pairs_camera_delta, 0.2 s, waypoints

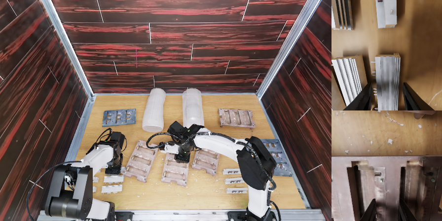R 68 237 877, -17 61 77, 20 -75 64, 28. L -251 292 880, -16 59 79, 0 -80 60, 41. Camera 890, -1 -63 -78

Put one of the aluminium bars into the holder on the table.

R: position x=-8 y=-10 z=-1 rotation rx=+1.8 ry=-10.8 rz=-7.2 grip=-28 | L: position x=+0 y=+0 z=+0 grip=-1
